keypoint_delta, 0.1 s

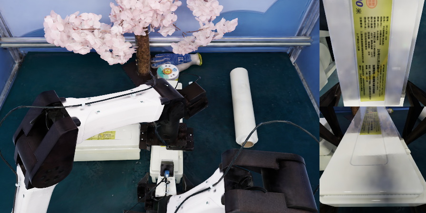R 15 704 307, 3 41 91, 100 2 -4, 96. L 18 655 380, 1 99 13, 100 -1 -4, 97. Camera 739, 0 78 63, 100 0 0

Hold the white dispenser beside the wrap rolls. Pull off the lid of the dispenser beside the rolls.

R501509507496491505505490504 L500511500500500499500500501
